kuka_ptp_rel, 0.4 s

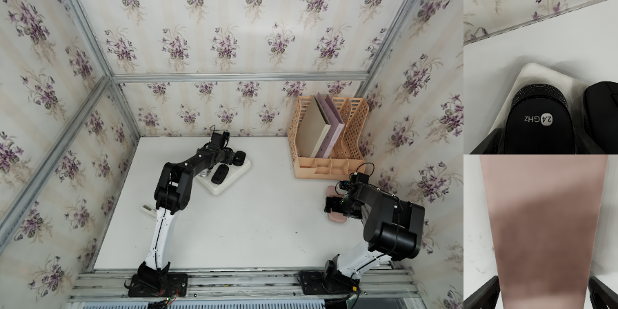R joints -26 96 49 -34 -1 -11, 269 -422 19, 16 -4 -99, -25 -97 0, 89. L joints -22 137 105 -16 -1 0, 570 73 57, 63 -25 -74, -36 -93 0, 70. Camera -127 49 895, 64 -1 -77, -1 -100 0

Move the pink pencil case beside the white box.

R: PTP_REL {A1 0.00, A2 0.00, A3 -0.09, A4 0.08, A5 -0.05, A6 0.12}
R: GRIP(57.5)
L: PTP_REL {A1 0.58, A2 -4.96, A3 2.62, A4 -11.69, A5 4.35, A6 7.47}
L: GRIP(70.7)
